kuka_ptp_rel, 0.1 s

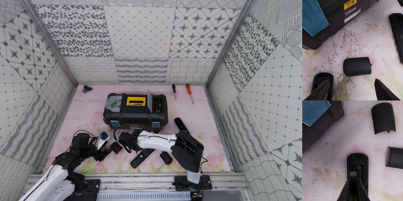R joints 63 107 74 -64 26 113, 201 -66 71, 32 -31 -89, -73 -68 -3, 9. L joints -20 41 19 -27 18 22, 193 180 89, 47 -52 -71, -74 -67 0, 69. Camera -86 -51 896, 60 -4 -80, -3 -100 2

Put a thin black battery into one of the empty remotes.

R: PTP_REL {A1 -0.03, A2 -0.10, A3 -0.02, A4 0.03, A5 -0.07, A6 0.03}
R: GRIP(0.0)
L: GRIP(69.8)
